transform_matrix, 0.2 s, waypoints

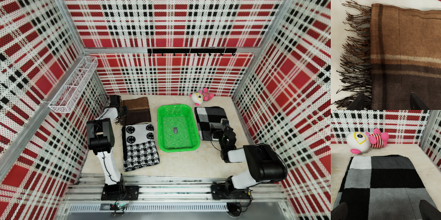R 375 -313 109, 96 -10 -26, -9 -99 4, 87. L 524 369 82, 60 2 -80, 20 -97 12, 55. Camera -122 56 888, 64 -1 -77, -1 -100 0
right matrix: 0.259 -0.093 0.961 0.375 0.013 -0.995 -0.100 -0.313 0.966 0.039 -0.257 0.109; gripper: 0.087
left matrix: 0.777 0.203 0.596 0.524 0.236 -0.971 0.022 0.369 0.583 0.123 -0.803 0.082; gripper: 0.055

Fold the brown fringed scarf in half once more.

left matrix: 0.789 0.194 0.583 0.524 0.230 -0.973 0.012 0.371 0.569 0.125 -0.813 0.079; gripper: 0.054
